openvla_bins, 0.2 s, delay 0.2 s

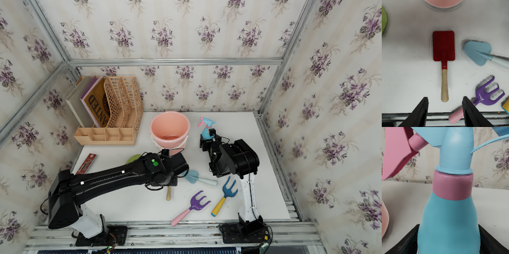R 99 49 1010, -17 -66 73, 98 -13 12, 72. L -106 230 762, 0 36 93, 100 -2 1, 47. Camera 875, 1 -65 -76

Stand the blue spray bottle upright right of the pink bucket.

128 131 132 128 129 129 88 128 128 128 128 128 128 136
